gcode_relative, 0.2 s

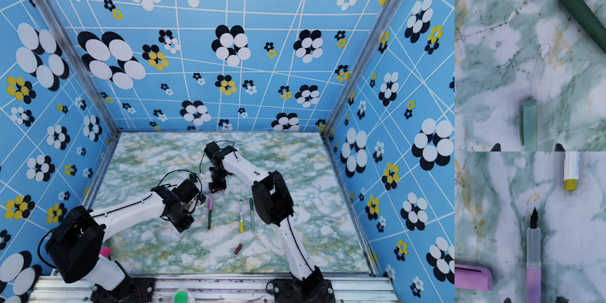R 381 19 35, -3 28 -96, 99 12 0, 31. L 218 121 49, 7 -7 -99, -73 -69 0, 42. Camera -100 -45 895, 62 0 -78, 1 -100 0

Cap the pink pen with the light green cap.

T1 G91 G1 X-0.9 Y0.2 Z-8.9 A0.0 B0.0 C0.0 S31.9
T2 G91 G1 X0.8 Y0.6 Z-15.0 A-0.2 B0.0 C0.3 S41.9
